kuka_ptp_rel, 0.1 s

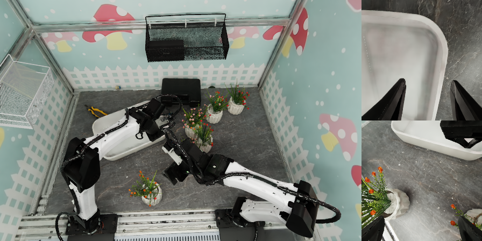R joints 56 66 50 -31 -2 11, 178 -29 178, 34 59 -73, 75 -64 -16, 91. L joints -38 111 92 -49 -5 29, 373 43 118, 34 -13 -93, -86 -45 -25, 50. Camera -133 -45 957, 56 -3 -83, -4 -100 1

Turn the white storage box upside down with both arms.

R: PTP_REL {A1 0.00, A2 0.00, A3 0.01, A4 0.00, A5 0.00, A6 0.09}
R: GRIP(91.8)
L: PTP_REL {A1 -0.11, A2 0.73, A3 0.29, A4 -0.39, A5 0.09, A6 -0.13}
L: GRIP(50.1)
